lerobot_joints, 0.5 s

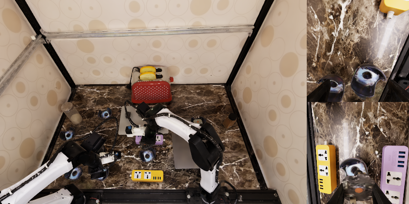R joints 42 106 86 -65 -23 -41, 233 -17 113, -20 35 -92, 97 -8 -24, 41. L joints -39 61 43 -61 3 43, 145 186 94, 10 -15 -98, -98 -17 -8, 92. Camera -110 -72 903, 61 0 -79, -4 -100 -3
{"right_j1.pos": 42.2, "right_j2.pos": 106.4, "right_j3.pos": 85.6, "right_j4.pos": -64.6, "right_j5.pos": -22.7, "right_j6.pos": -41.1, "right_grip.pos": 45, "left_j1.pos": -39.3, "left_j2.pos": 61.2, "left_j3.pos": 42.8, "left_j4.pos": -61.0, "left_j5.pos": 3.3, "left_j6.pos": 43.5, "left_grip.pos": 99}

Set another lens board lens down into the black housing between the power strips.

{"right_j1.pos": 49.7, "right_j2.pos": 105.3, "right_j3.pos": 83.7, "right_j4.pos": -66.3, "right_j5.pos": -7.3, "right_j6.pos": -48.1, "right_grip.pos": 33, "left_j1.pos": -38.8, "left_j2.pos": 63.4, "left_j3.pos": 42.2, "left_j4.pos": -69.1, "left_j5.pos": -0.2, "left_j6.pos": 43.6, "left_grip.pos": 100}
